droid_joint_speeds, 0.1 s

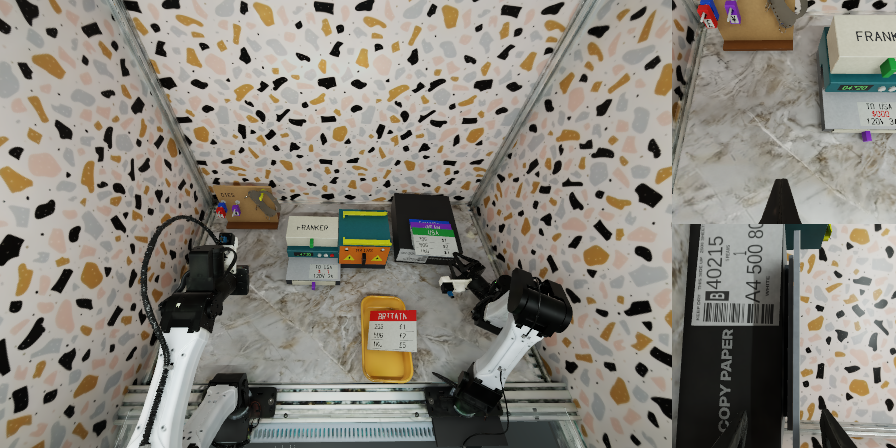R joints -28 117 29 82 -53 -93, 400 -364 96, 90 43 -6, 7 0 100, 50. L joints 0 53 59 -51 0 0, 268 305 248, 71 0 -71, 0 -100 0, 0. Camera -100 59 905, 63 -2 -78, -1 -100 2

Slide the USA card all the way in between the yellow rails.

[0.01, 0.02, 0.00, 0.04, 0.02, 0.02, 0.47, 0.00, 0.00, 0.00, 0.00, 0.00, 0.00, 1.00]
